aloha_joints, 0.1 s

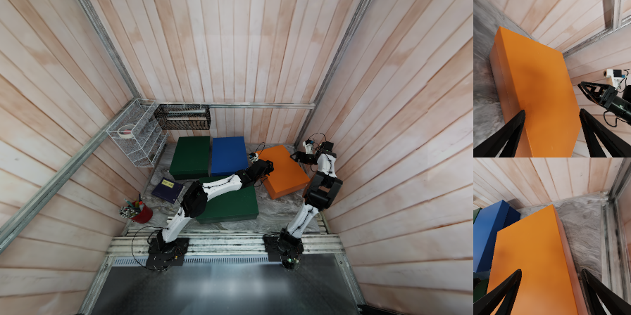R joints -30 116 100 -46 -42 -19, 469 -456 166, 65 39 -65, 13 -90 -41, 89. L joints -58 135 117 -8 -18 -66, 393 -242 176, 71 -57 -42, -7 -65 76, 77. Camera -118 -50 874, 64 -1 -77, -1 -100 0
[-1.018, 2.358, 2.035, -0.136, -0.311, -1.150, 0.85, -0.530, 2.017, 1.744, -0.808, -0.739, -0.340, 0.98]

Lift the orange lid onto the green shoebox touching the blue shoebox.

[-1.024, 2.373, 2.051, -0.140, -0.320, -1.157, 0.85, -0.528, 2.039, 1.772, -0.809, -0.755, -0.353, 0.99]
